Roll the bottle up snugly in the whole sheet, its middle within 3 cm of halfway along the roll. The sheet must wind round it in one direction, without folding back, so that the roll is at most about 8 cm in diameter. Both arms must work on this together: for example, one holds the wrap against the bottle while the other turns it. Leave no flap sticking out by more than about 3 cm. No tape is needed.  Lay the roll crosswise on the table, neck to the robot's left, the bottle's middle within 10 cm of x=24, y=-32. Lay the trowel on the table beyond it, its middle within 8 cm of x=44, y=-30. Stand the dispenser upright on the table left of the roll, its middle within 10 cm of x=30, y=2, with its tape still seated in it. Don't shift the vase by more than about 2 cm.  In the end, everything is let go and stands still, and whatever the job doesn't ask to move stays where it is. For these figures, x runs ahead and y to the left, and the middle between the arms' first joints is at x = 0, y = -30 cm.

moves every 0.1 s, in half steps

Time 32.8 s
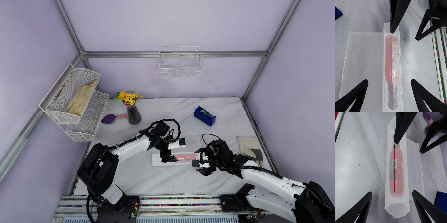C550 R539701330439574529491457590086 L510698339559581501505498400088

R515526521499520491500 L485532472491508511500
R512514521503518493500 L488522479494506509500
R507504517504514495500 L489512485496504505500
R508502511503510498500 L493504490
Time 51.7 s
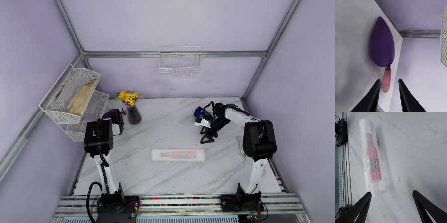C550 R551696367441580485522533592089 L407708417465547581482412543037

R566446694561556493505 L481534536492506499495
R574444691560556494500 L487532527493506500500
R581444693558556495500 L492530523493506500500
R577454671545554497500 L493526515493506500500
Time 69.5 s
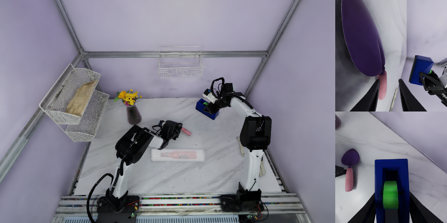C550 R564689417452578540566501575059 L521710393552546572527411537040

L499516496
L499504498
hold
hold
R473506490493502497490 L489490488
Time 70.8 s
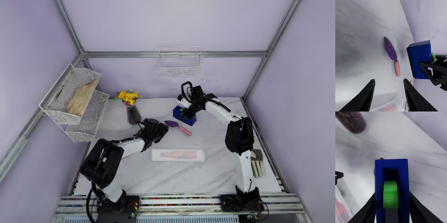C550 R522690402454584527560507580059 L491696377541563565559427533062

R378514465499512486490 L325476377474528566511
R376512461503512488490 L332480363470528561516
R373506461507512490490 L335482357469526557510
R375504457510514493490 L342482350469522552515
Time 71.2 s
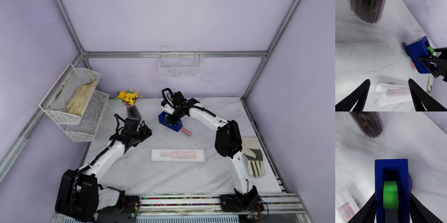C550 R498692392456586525558506581059 L464687361526577558580449532081

R377502456513514493490 L349476350471520548511
R378502455515516497490 L358470351470514544510
R378502455518516497490 L361468351469508542505
R382502449518518502490 L365476351462498540500
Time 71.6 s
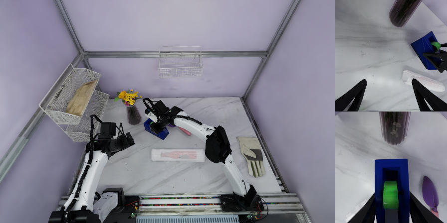C550 R477694378457586526557504582059 L440681343509586550588470536093

R381500448521520505490 L366486348458488538500
R386502442520522508490 L375502371455488533500
R383500441523522511490 L386510393457492529500
R393498447522522514490 L413518424461500518500
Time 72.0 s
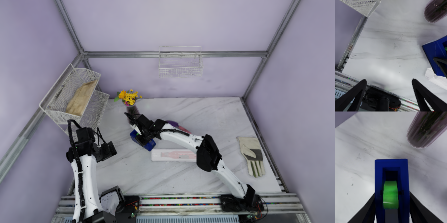C550 R458698361456585528558502581059 L419680326490594533587491549093

R402496453523520515490 L433518445467504512500
R418492468522520516490 L464510467480502507500
R428488478523520518490 L484500482492496503500
R441498508524518520490 L496490488
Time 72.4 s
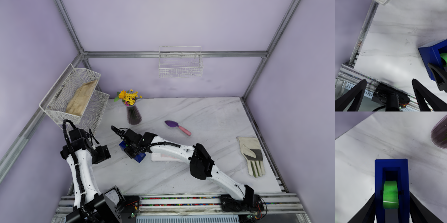C550 R445702347454583530558503582059 L413683323489597523587498549093

R451508528524514522490 L499490488501494502500
R473520542522514516490 L499490488501494502500
R494534544519514506490 L497490490501494502500
R504524539516514501490 L497490490501494502500
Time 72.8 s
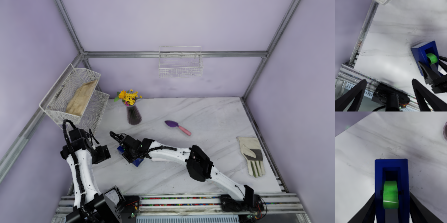C550 R442708345451582531557504582059 L412683323489597523587498549093

R502510540517514503490 L499490488501494502500
R502506540517514503536 L500492490
R504506539516514501536 L500496493
R507504537514514499530 L499498496
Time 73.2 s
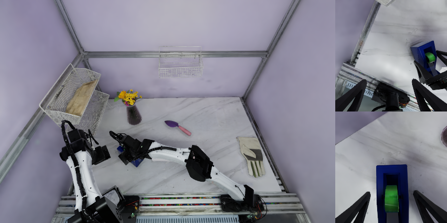C550 R440707346447578533557505582093 L413682322488596523586499550093

R521516532511514492500
R525520528509514489500
R527522527508514487500
R526524523506512488500
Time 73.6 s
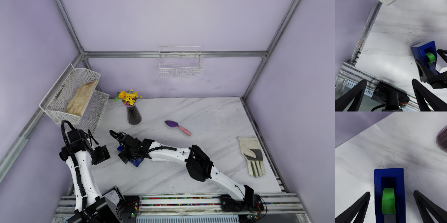C550 R440706348447577536559503580093 L412682321488597523586499551093

R536500506505510489500
R545476487504508492500
R557448469501504492500
R558410461
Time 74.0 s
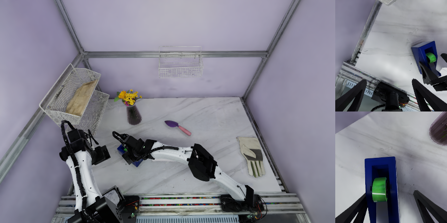C550 R447705347453579538562499578093 L412682321488597523586499551093

R546406464
R535422467
R517462473
R514502475498498494500
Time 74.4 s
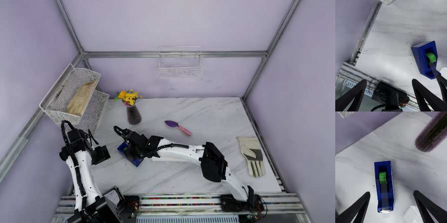C550 R451691345450576542564500577093 L412682321488597523586499551093

R512520479497498492500
R510520483497498492500
R505506486
R503502488
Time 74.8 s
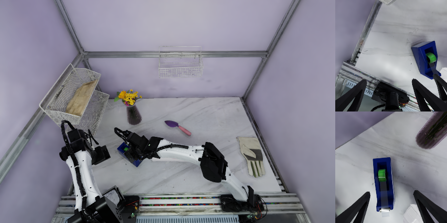C550 R452693344452578541563499577093 L412682321488597523586499551093

R503502488
R502500489
R503500493
R503498498
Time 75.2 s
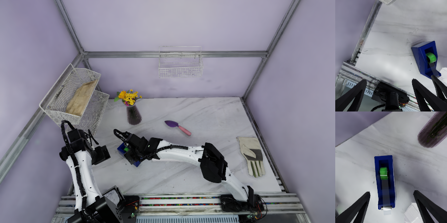C550 R452694343453579540563498578093 L412682321488597523586499551093

R503496500
R501494502
R500494503
hold
